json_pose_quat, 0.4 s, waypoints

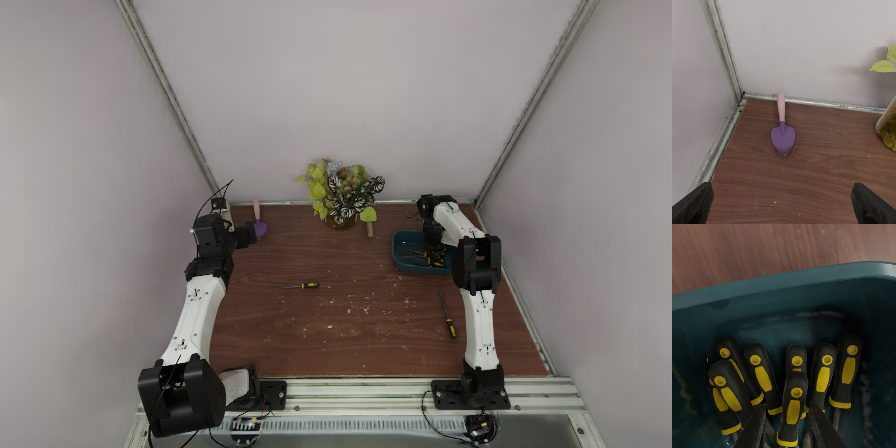R 450 -311 47, -7 -28 -96, -95 30 -2, 30. L 400 365 275, 89 13 -44, 14 -99 0, 93. Camera -126 50 897, 65 1 -76, 0 -100 -2
{"right": {"position": [0.450, -0.311, 0.047], "rotation": [0.113, 0.582, -0.800, 0.096], "gripper": 0.030}, "left": {"position": [0.400, 0.365, 0.275], "rotation": [0.036, -0.845, -0.062, -0.529], "gripper": 0.093}}

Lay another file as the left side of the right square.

{"right": {"position": [0.444, -0.313, 0.033], "rotation": [0.131, 0.584, -0.797, 0.086], "gripper": 0.029}, "left": {"rotation": [0.036, -0.846, -0.062, -0.529]}}
